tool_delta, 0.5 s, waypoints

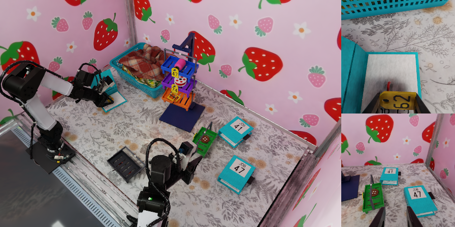R 81 797 492, 71 17 68, 69 0 -72, 29. L -321 990 948, 55 72 42, 61 0 -79, 42. Camera 1025, -1 76 65, 100 1 0

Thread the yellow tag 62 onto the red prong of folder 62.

R500500500500500500501 L506500512499500501495
